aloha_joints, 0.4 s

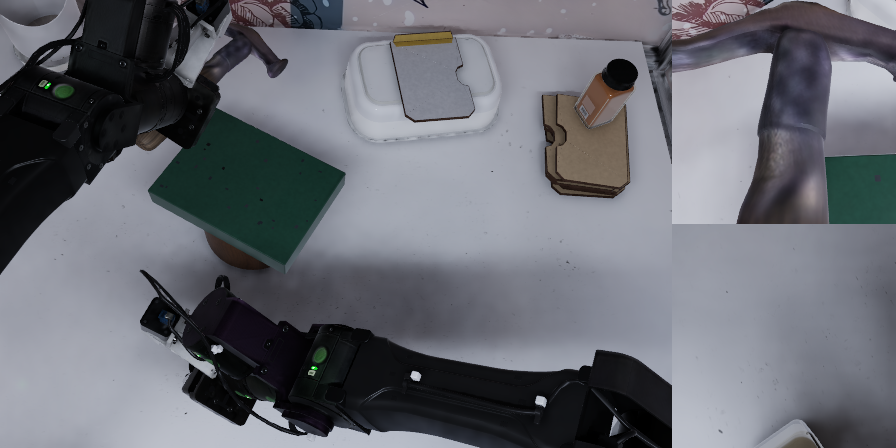R joints 67 103 68 -16 2 0, 181 126 98, 24 58 -78, 92 -39 -1, 42. L joints -20 98 93 -39 -3 15, 451 144 248, 68 -19 -71, -47 -85 -22, 31. Camera -12 4 833, 45 -3 -89, 1 -100 4
[-0.350, 1.713, 1.623, -0.685, -0.058, 0.254, 0.36, 1.177, 1.805, 1.186, -0.271, 0.031, -0.004, 0.48]

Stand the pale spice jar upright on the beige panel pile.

[-0.350, 1.713, 1.623, -0.685, -0.058, 0.254, 0.01, 1.176, 1.800, 1.196, -0.284, 0.031, -0.005, 0.00]
